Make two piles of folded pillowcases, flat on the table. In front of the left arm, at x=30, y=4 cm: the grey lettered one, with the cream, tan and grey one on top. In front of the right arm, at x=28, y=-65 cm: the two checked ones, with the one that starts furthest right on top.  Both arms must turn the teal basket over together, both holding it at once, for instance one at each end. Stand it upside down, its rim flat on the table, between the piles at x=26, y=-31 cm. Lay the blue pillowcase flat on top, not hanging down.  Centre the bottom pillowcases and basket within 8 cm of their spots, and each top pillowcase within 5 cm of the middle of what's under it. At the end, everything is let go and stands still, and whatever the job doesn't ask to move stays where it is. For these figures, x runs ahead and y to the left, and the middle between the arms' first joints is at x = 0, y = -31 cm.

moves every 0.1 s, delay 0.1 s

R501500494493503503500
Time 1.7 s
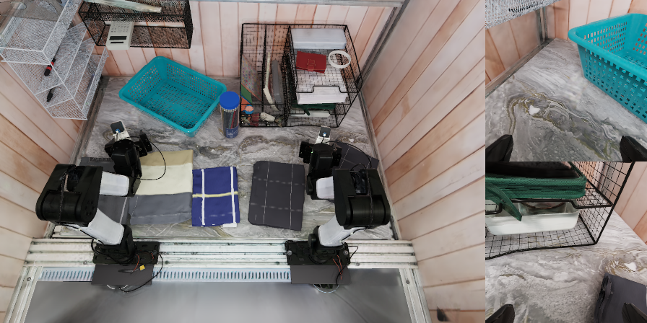C562 R572721385530537588595488473087 L398716390468530590594498534087

R503501488485506506500
R505498481477510510490
R507496477472513512490
R508506468465515513488
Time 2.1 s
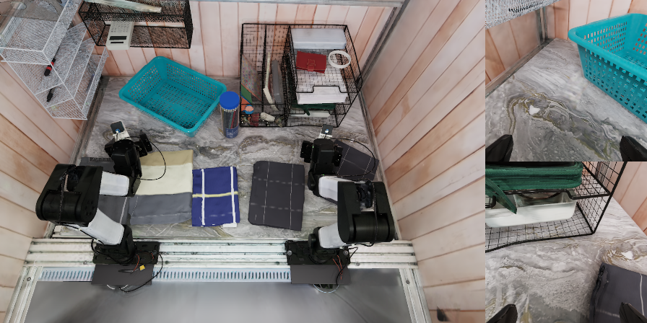C562 R572717383531551581595492469077 L398716390468530590594498534087

R509517458459516514493
R509521452457516514491
R509517450457516514494
R507516453460515514492
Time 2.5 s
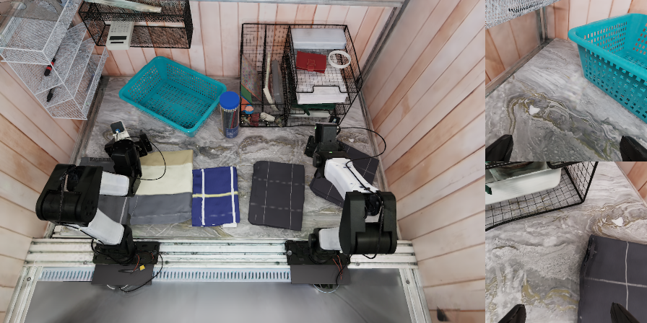C562 R573717377531575559592493461067 L398716390468530590594498534087

R505514455463514513495
R502511463473510509500
R500506472483506506500
R499503481491503503500
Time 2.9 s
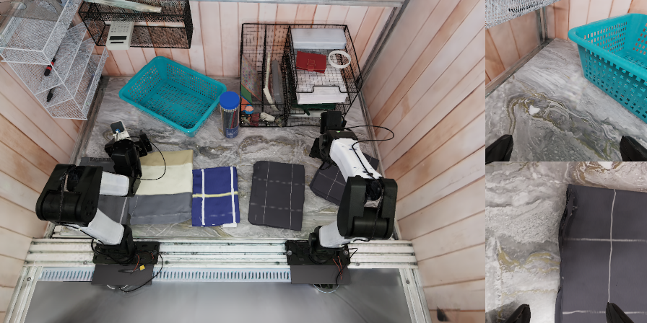C562 R575720369526592530588490453061 L398716390468530590594498534087

R500499489495503502500
R501497494497502501500
R502497496
R502496499
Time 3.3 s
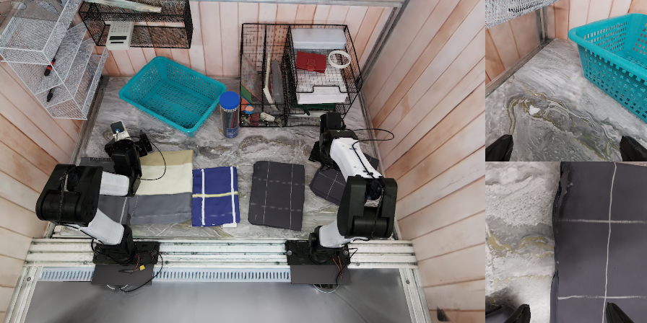C562 R574721365525594524587489453061 L398716390468530590594498534087

R502497501
R501498501
hold
hold
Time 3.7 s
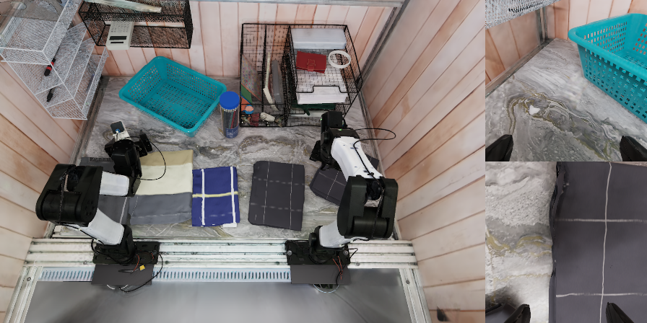C562 R575720365525594523587489452061 L398716390468530590594498534087

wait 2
R503519510501502500500
R505539518501504500500
R505545517501504500500
R503541509
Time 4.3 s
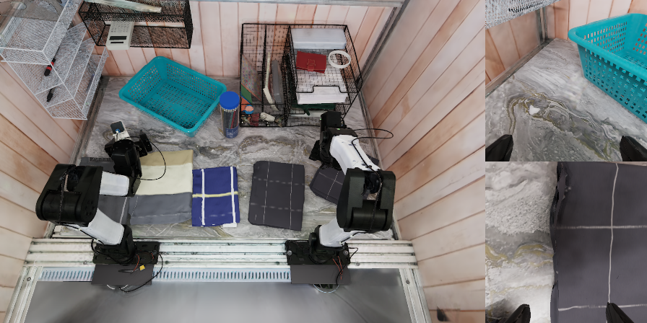C562 R576729368525595520586488450061 L398716390468530590594498534087

R501527505503501499500
R501520505504501499500
R501518503502501499460
R501518499501500499460
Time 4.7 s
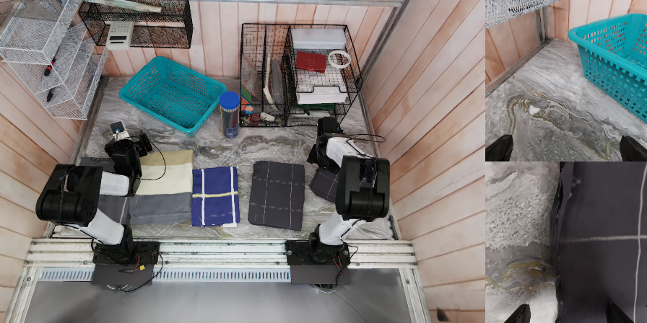C562 R576735370525594522585489449042 L398716390468530590594498534087

R500514498500500500460
R499515492498500500479
R499515489496500500492
R499513488496500500492
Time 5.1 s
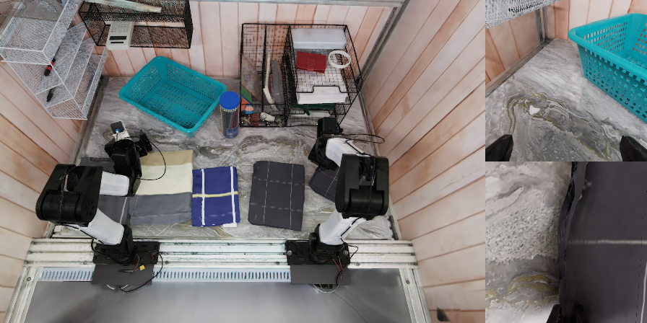C562 R576735372526593526585491448009 L398716390468530590594498534087

R499513488496500500492
R499513488496500500492
R499512488495500500492
R499512488495500500492
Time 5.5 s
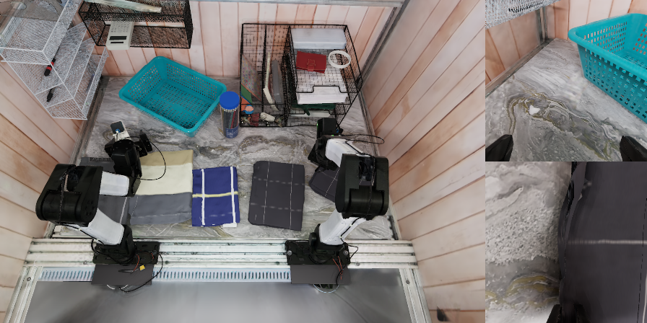C562 R576735372526593527585491448009 L398716390468530590594498534087

R499512488495500500492
R496498487495498501492
R493484485496497502492
R488467484497494503492
R484452485498492503492
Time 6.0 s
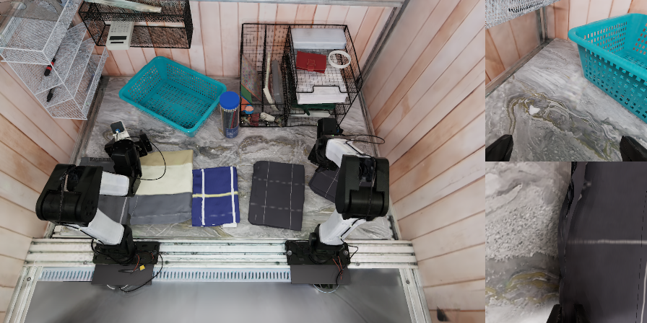C562 R576734371525594525585491448009 L398716390468530590594498534087

R479441489501490503492
R474439489501487503492
R465444483499483502492
R459449478498481501492
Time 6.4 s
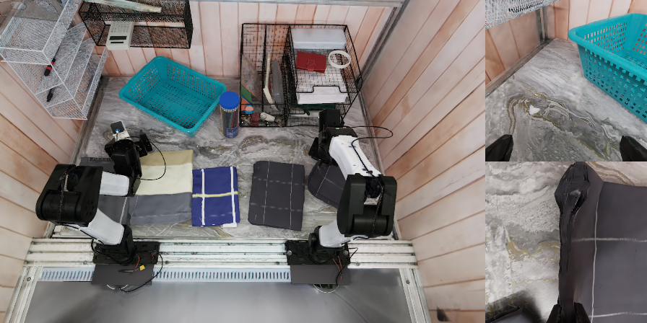C562 R569716368519594529590495456009 L398716390468530590594498534087

R450460473498481500492
R444470469498483500492
R440482468498486500492
R441488469499489499492
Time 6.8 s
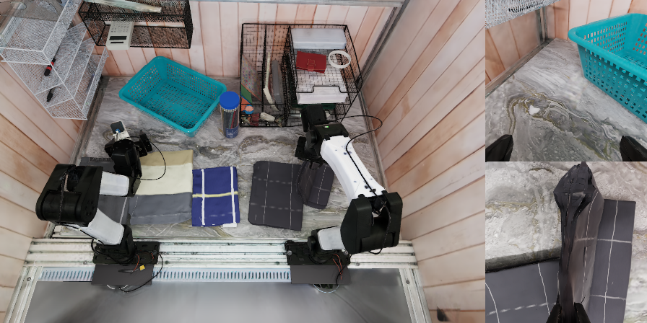C562 R553707362512595530597495475009 L398716390468530590594498534087

R444494472501493499492
R447497475503496499492
R453507480504500499492
R458518484504502499492
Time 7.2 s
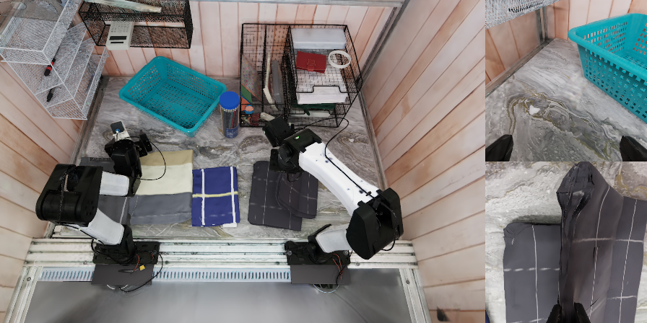C562 R532707352508595529599495490009 L398716390468530590594498534087

R464529487504504499492
R466536489504505500492
R467538490504505500492
R465538492505505501492
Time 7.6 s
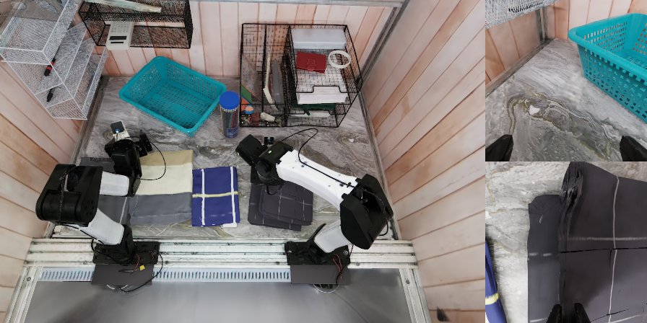C562 R519717346510596528599492492009 L398716390468530590594498534087

R468532495506504502492
R473526497506504502492
R480519499505504502492
R484517500505503501492
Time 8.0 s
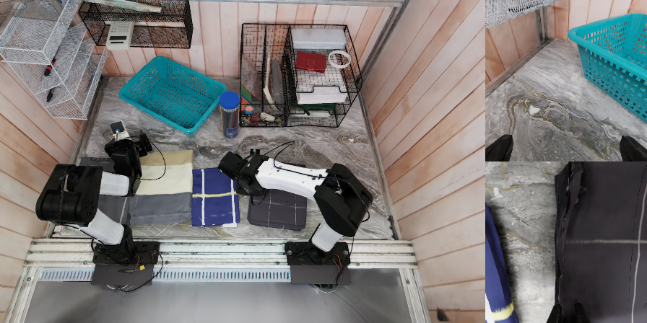C562 R509728343510595528599492490009 L398716390468530590594498534087

R491511500504502500524
R496506501504501500524
R500502500503500499519
R504502499
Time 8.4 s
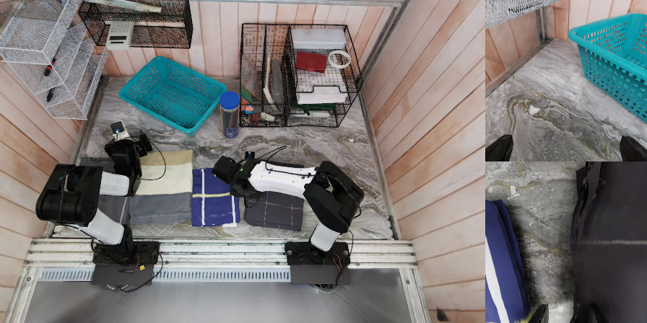C562 R505731343508595531599496487031 L398716390468530590594498534087

R505502499
R505502499502500497500
R502491497500482497510
R499479495497464497510
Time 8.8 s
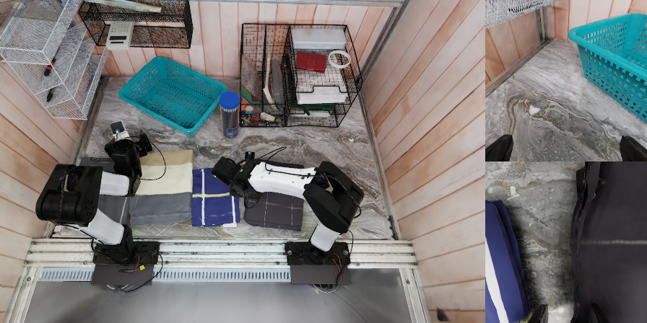C562 R505732343508594532599495488034 L398716390468530590594498534087

R496477492495442497518
R491477489492428498513
R489489487491419497520
R487498485490413497514
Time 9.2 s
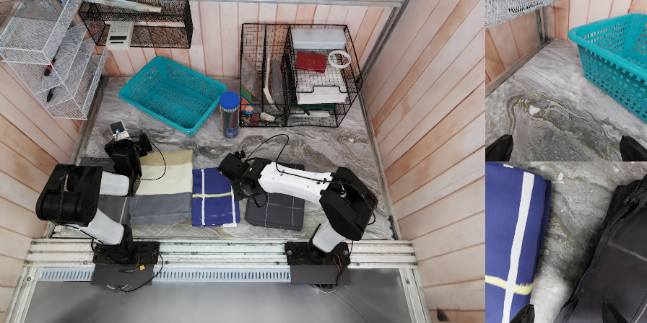C562 R505726341495596527589492544061 L398716390468530590594498534087

R485505482490411498520
R484508482490410500513
R486516485492432502506
R487520489494456504500
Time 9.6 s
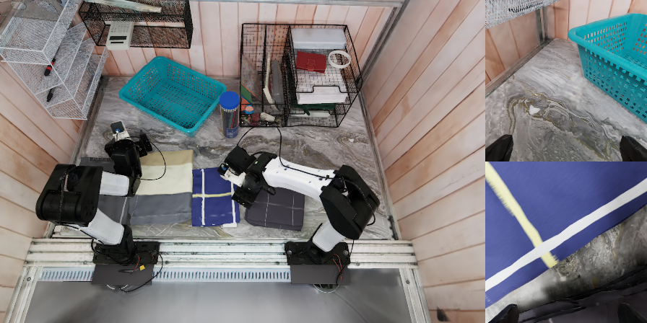C562 R504730338488599508533497594080 L398716390468530590594498534087

R487516494497475506500
R489515496498486506500
R491509498498492506500
R491504499498495506500
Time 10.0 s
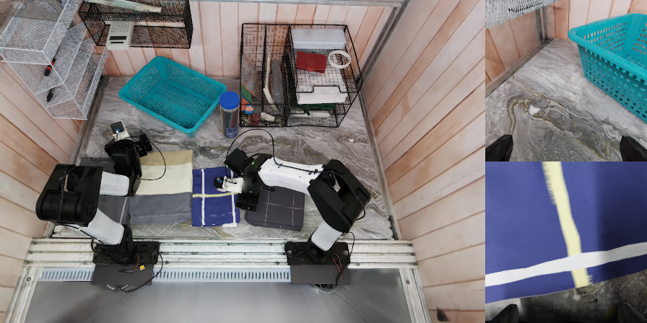C562 R503735337486599504516498599080 L398716390468530590594498534087

R493500498498496505500
R493499498497497504500
R495499497497497504500
R495499497497498504500
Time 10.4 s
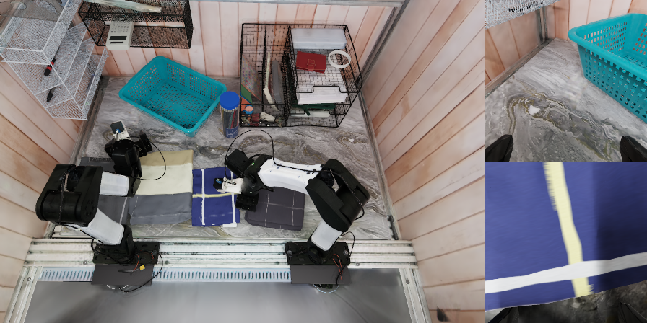C562 R502736337484599504514498599080 L398716390468530590594498534087

R495498498498498504500
R496499498498499503500
R498499499
hold
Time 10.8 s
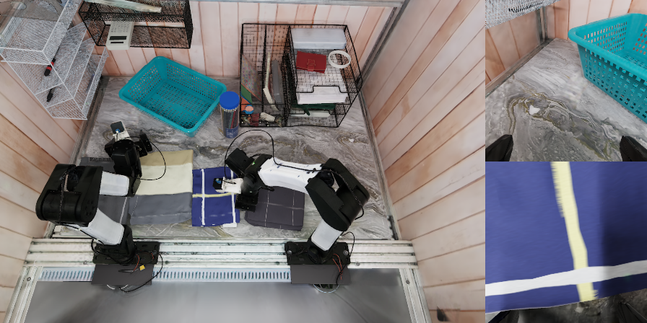C562 R501736337481598502513501599080 L398716390468530590594498534087

hold
hold
hold
hold
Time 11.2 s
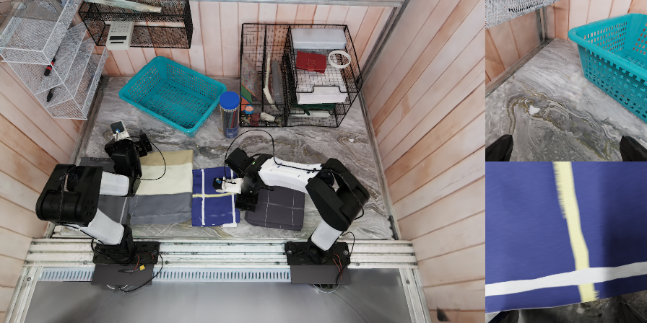C562 R501736337480598501512501599080 L398716390468530590594498534087

hold
hold
hold
hold
R511499500
